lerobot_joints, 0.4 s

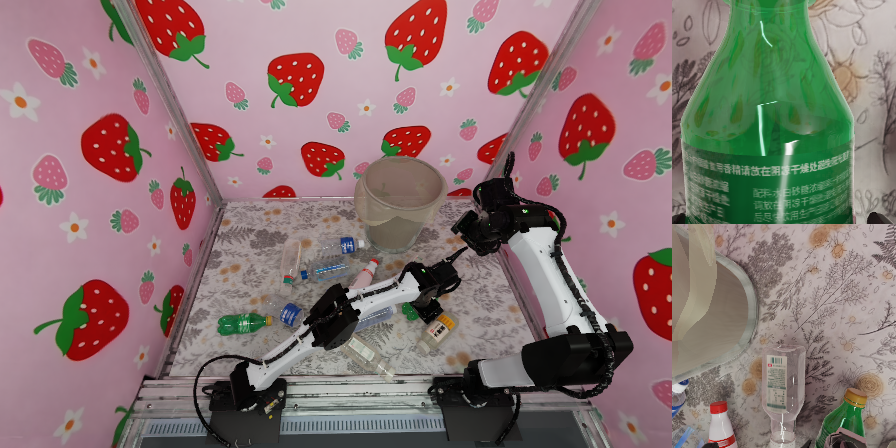R joints 3 83 90 -68 1 45, 337 -295 270, 48 1 -87, -60 -72 -34, 56. L joints -66 150 138 -63 -3 -8, 236 -204 38, 15 -22 -96, -84 -54 -1, 81. Camera -118 62 883, 64 0 -77, -1 -100 -1
{"right_j1.pos": 2.6, "right_j2.pos": 82.8, "right_j3.pos": 90.1, "right_j4.pos": -68.4, "right_j5.pos": 0.7, "right_j6.pos": 45.4, "right_grip.pos": 59, "left_j1.pos": -66.3, "left_j2.pos": 149.9, "left_j3.pos": 137.7, "left_j4.pos": -62.8, "left_j5.pos": -2.8, "left_j6.pos": -7.8, "left_grip.pos": 85}

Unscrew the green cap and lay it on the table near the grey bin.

{"right_j1.pos": 2.6, "right_j2.pos": 82.8, "right_j3.pos": 90.1, "right_j4.pos": -68.4, "right_j5.pos": 0.7, "right_j6.pos": 45.4, "right_grip.pos": 59, "left_j1.pos": -65.7, "left_j2.pos": 151.2, "left_j3.pos": 136.5, "left_j4.pos": -60.3, "left_j5.pos": -2.5, "left_j6.pos": -7.8, "left_grip.pos": 85}
